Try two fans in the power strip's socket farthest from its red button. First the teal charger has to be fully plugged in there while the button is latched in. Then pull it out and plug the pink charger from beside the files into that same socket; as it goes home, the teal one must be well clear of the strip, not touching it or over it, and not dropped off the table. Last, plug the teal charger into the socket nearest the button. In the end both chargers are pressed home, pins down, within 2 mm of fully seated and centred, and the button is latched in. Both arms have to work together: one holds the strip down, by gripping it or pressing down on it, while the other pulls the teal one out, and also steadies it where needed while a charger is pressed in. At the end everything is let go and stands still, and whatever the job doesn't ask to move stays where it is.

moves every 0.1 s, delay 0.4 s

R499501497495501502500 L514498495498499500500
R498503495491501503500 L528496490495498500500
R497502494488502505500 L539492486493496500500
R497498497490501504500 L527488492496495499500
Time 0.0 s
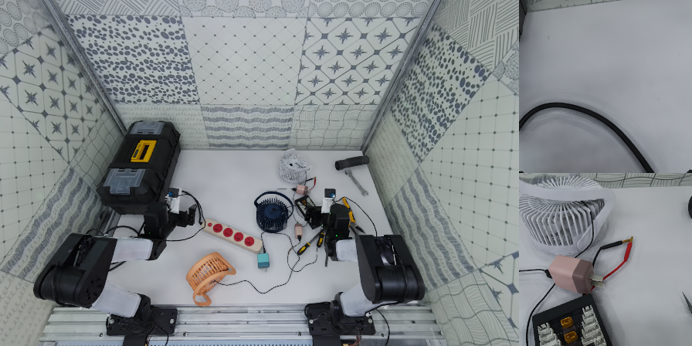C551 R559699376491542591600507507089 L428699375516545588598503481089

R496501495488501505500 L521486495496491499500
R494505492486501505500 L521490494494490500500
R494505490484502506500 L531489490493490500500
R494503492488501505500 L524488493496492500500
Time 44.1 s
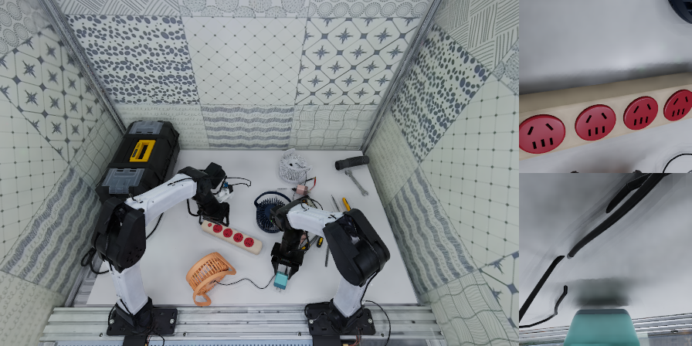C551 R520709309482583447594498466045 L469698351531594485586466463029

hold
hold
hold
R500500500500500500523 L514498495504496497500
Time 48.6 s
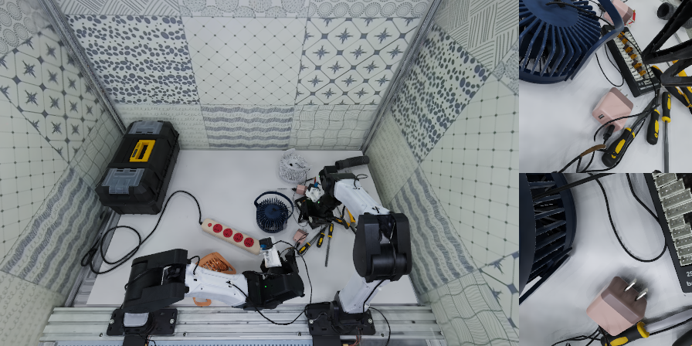C551 R544698353463593496593537500053 L523695327535544583583445494050

L501498500
hold
hold
hold
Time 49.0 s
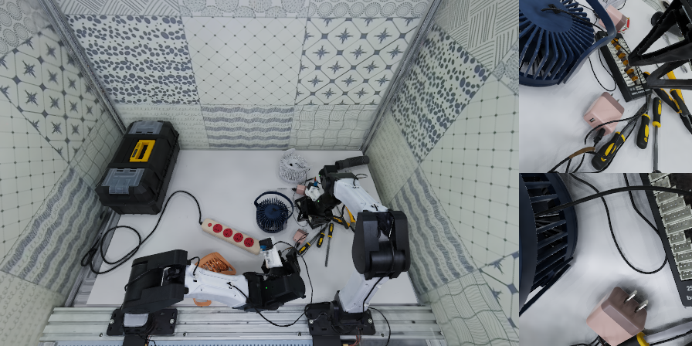C551 R543699355462592498592538501053 L524692326535541584581442494050

R499501497500507496500
R499503495501514493500
R500504493502520490500
R501502491503523487500
R502500494505524486500
R504501497506526486500
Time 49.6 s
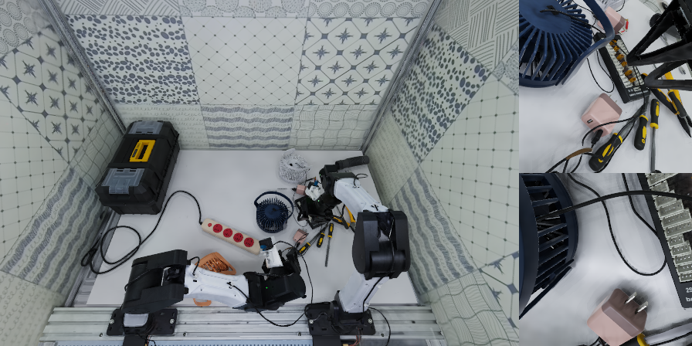C551 R543700355464593500593536495053 L524692326535541584581442494050

R506503496505527485500
R506503496505528485500
R507503497505528485500
R508503497506528485500
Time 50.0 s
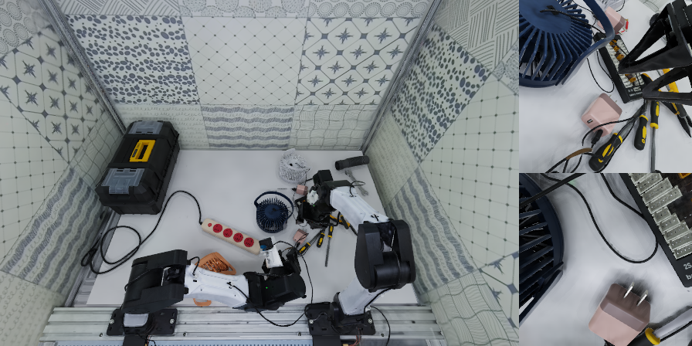C551 R542701352473596506594528480053 L524692326535541584581442494050

R509504498506525487500
R510505499506522488500
R510508502506516491500
R509511504505512492500
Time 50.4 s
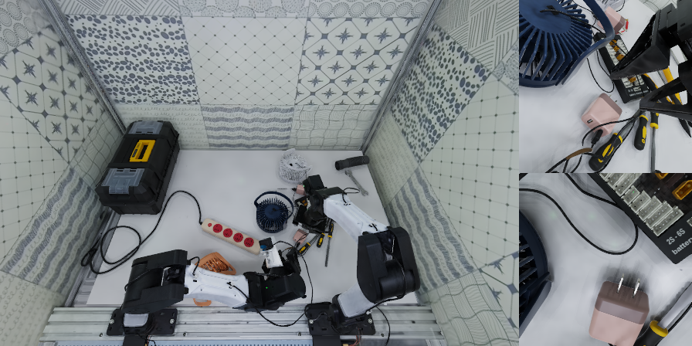C551 R541703350486598512590518459053 L524692326535541584581442494050

R508514504505508494500
R507516504504505495500
R506517503503503495500
R506515503502503495500
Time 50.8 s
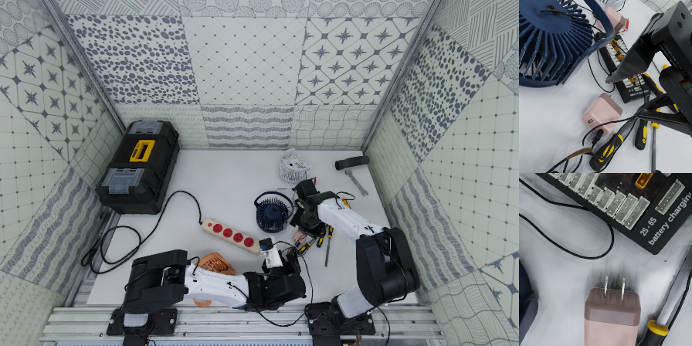C551 R541705349495599516583513446053 L524692326535541584581442495050

R506513504502502495500
R506512503502502495500
R507512501502502495500
R507512500502502495500
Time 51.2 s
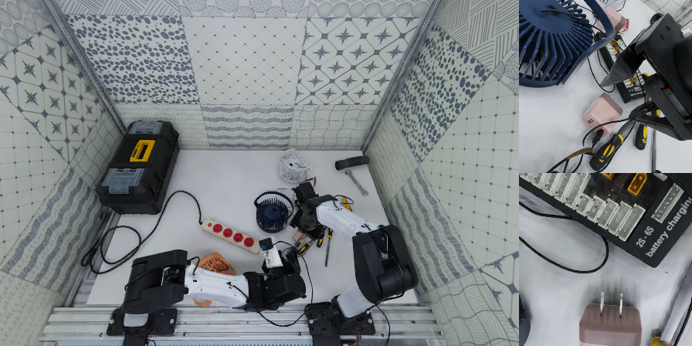C551 R541709350496598517582513445053 L524692326535541584581442495050

R507509500502502495500
R507507500501502495500
R507505499501502495500
R507504499501502495500
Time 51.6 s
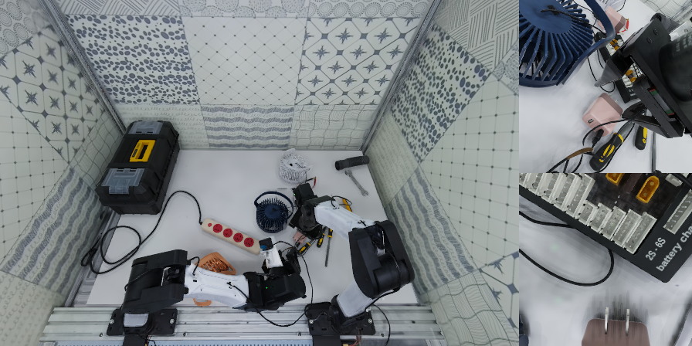C551 R541712351496598518582513444053 L524692326535541584581442494050

R507503499502502496500
R507504499501502496500
R506503498501502496460
R504501499501501497460
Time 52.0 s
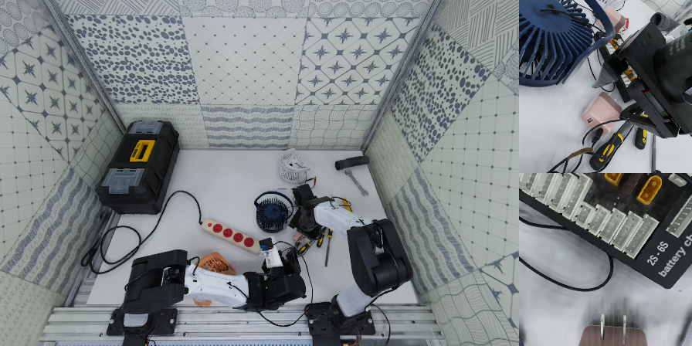C551 R541713352496598517582513444053 L524692326535541584581442494050

R502501499501501498461
R502501498500500499461
R502501499500500499461
R502501498
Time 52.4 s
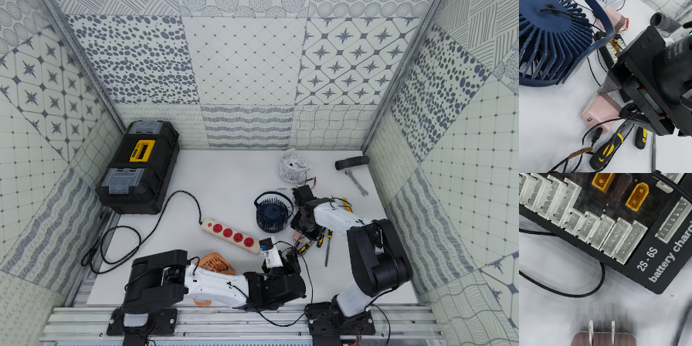C551 R543713352499598518582511443040 L524692326535541584581442494050

R502501498
R502501499
R502501499
R502501499
R502501499
R502501499
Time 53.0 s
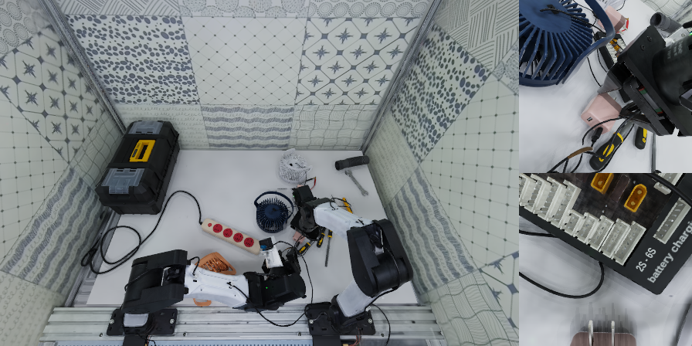C551 R543713352499598519582511443040 L524692326535541584581442494050

R502501499
R501489497498499500490 L500500496503503506500
R500477495496498501490 L500501493505505513500
R497470492491496504490 L500502490507508519500
R493465492489495507490 L500502489509508522500
R488468488486493511490 L500501490510508523500
R486476479481491513490 L499502491511508524500
R485484471477490515490 L497504492511508525500
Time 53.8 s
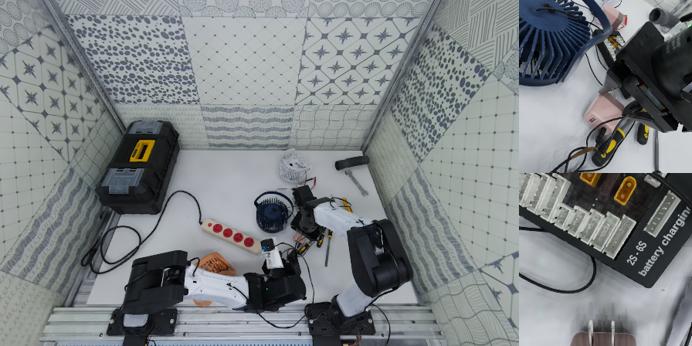C551 R543711350501599514582507443040 L525693324536542583585449489050

R483490467475490516490 L496506492511508526500
R482493463475490516490 L497507492512507526500
R481492463476491517490 L497507492512507526500
R483491473482493514490 L497507495509505520500
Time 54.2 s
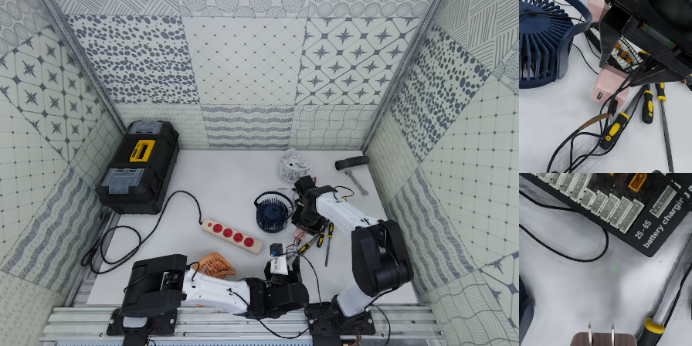C551 R541704348494600503585507448040 L526692320537543583592468476050

R484491477483494514490 L496508499508504518500
R484491480485495514490 L497507502508503515500
R484491480485496514490 L498507503507502514500
R486490484487497512490 L499506503506501511500
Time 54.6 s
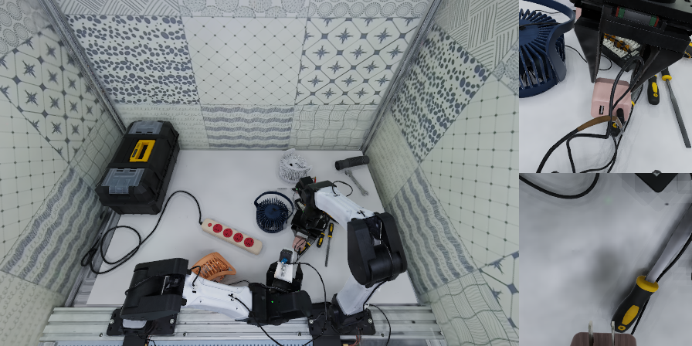C551 R538705339485597481588504454040 L527693316536543583593490465050

R487490486488498511490 L500506505505501508500
R487490488489498511490 L500507507505500507500
R487490487488498511490 L501509509505500506500
R487490486487499511490 L502510511504499505500
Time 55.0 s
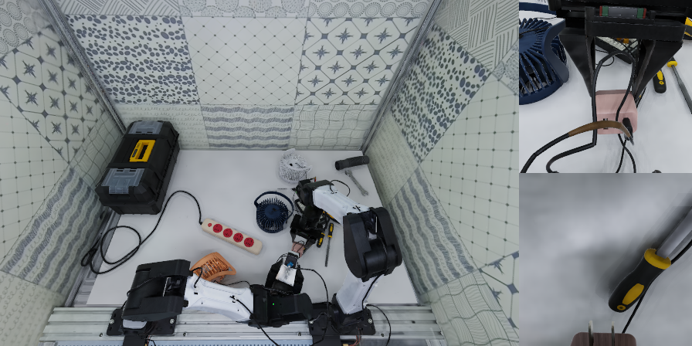C551 R536705335480593470590505458040 L527694316534544583592502461050

R487490487487499512490 L503508512504499504500
R488489488489500511490 L502506511503499503500
R489488491492500509490 L502503510503498501500
R491487493494501508490 L501502508
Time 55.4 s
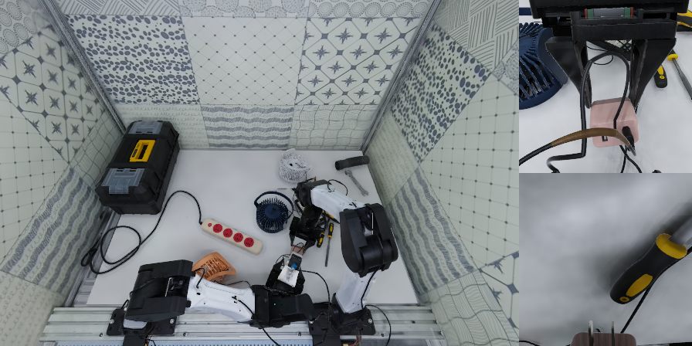C551 R535706332477589461592506460040 L528696316534544583590509458050

R491487494494501507490 L501503507
R492487495494502507490 L500503507
R492487495494502507490 L500503507
R493489495495502506490 L499503506
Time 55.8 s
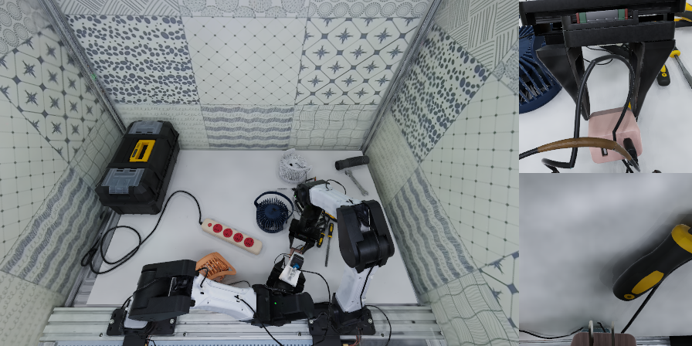C551 R534706331476587458592507461040 L528696317534544583590512457050

R495493494495501504490 L499501504
R496496495496501502490 L499499502
R498498498 L500498501
L500498501
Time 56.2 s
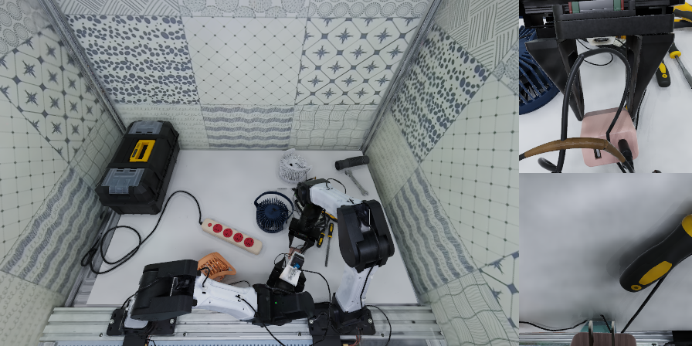C551 R533704331472586456591510461040 L528697318533543584590512458050

hold
R500501502
R500501502
R500501502
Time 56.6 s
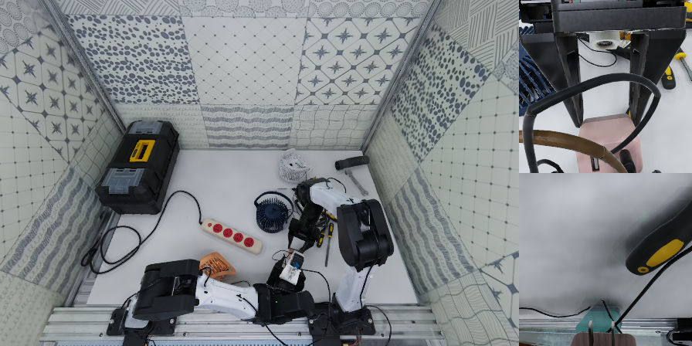C551 R532703329470583453591510460040 L528697319532542585591512459050

hold
hold
hold
hold
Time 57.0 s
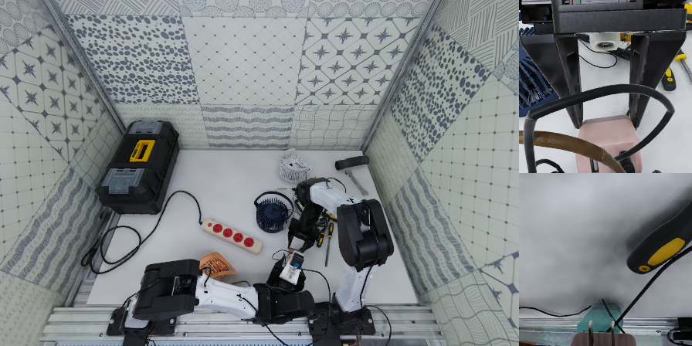C551 R532703329470583453591510460040 L528697319532542585591512460050

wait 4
L502501502500496495500
L504501505500492490500
L505503508500492491500
L504504509499494493500
L502505509499496495500
L503504509499497496500
L504504508500498497500
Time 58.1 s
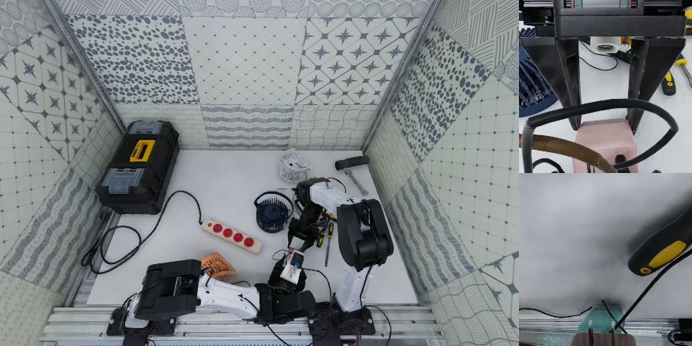C551 R532703330470583454591511459040 L529697320531540586593508463050

L504504506
L503503503
L502502501
L502502500
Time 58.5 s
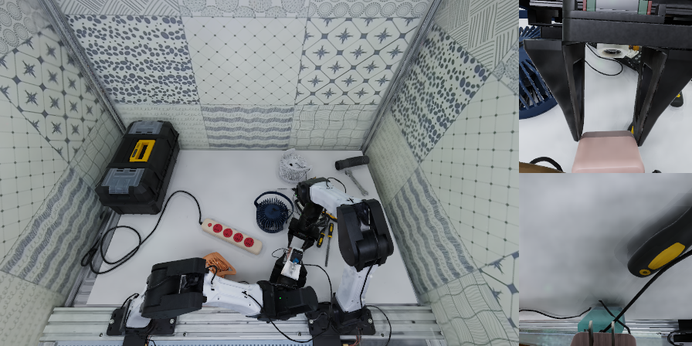C551 R532703330470584454591510459040 L530698323529540587594505467050

L502502500
L502502500
L501502500
L501502500499500500460
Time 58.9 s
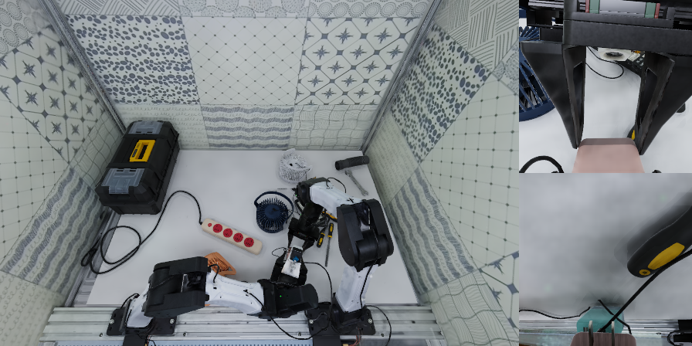C551 R532703330470584454591510460040 L530698324529539587594504467050

L500502500499500500460
L500502499499500500461
L500502499499500500461
L500501499499500500461
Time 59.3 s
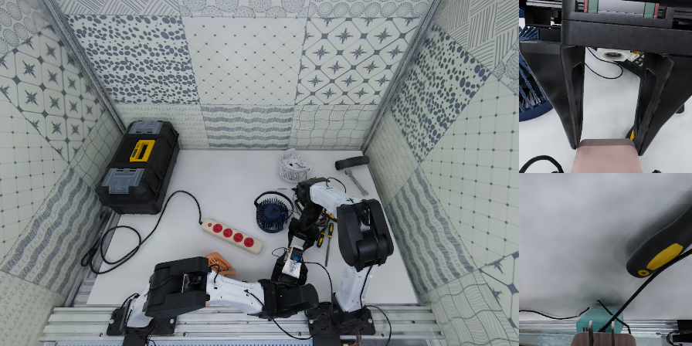C551 R532703330470584454591510459040 L530699324529539587594504467040

L500501499
L500501499
L500501499
L499502499
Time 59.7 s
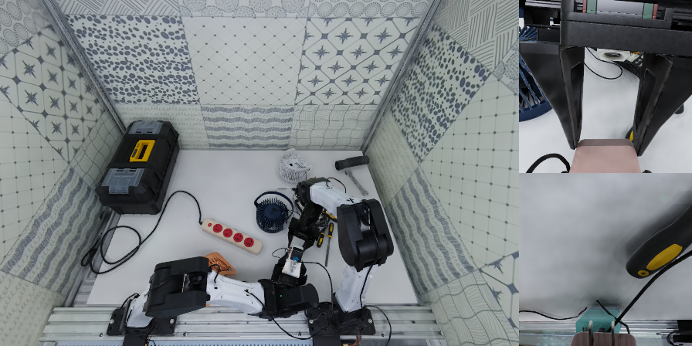C551 R532703330470584454591510459040 L530699324529539587594503467040

L499501499
L499501499
L499501500
L500501499
